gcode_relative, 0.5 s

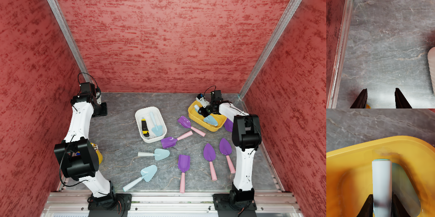R 541 -214 45, 48 32 -82, 60 -80 3, 22. L 402 393 196, 44 8 -89, 18 -98 0, 36. Camera -125 62 887, 63 -1 -78, 0 -100 2

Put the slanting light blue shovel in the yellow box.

T1 G91 G1 X8.1 Y2.5 Z9.6 A-0.1 B-1.9 C-0.2 S34.9
T2 G91 G1 X0.0 Y0.0 Z0.0 A0.0 B0.0 C0.0 S37.0
